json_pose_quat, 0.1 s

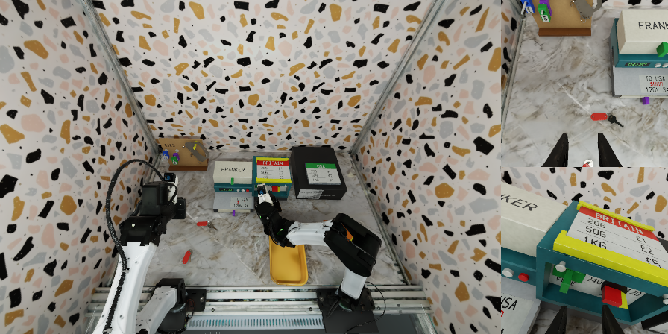R 377 -27 128, 96 3 -27, 11 -95 29, 32. L 269 303 248, 70 0 -72, 0 -100 0, 27. Camera -100 59 905, 63 -2 -78, -1 -100 2
{"right": {"position": [0.377, -0.027, 0.128], "rotation": [0.081, 0.786, 0.134, 0.598], "gripper": 0.032}, "left": {"position": [0.269, 0.303, 0.248], "rotation": [0.001, 0.927, 0.001, 0.375], "gripper": 0.027}}

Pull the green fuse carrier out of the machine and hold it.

{"right": {"position": [0.378, -0.019, 0.112], "rotation": [0.047, 0.802, 0.050, 0.594]}}
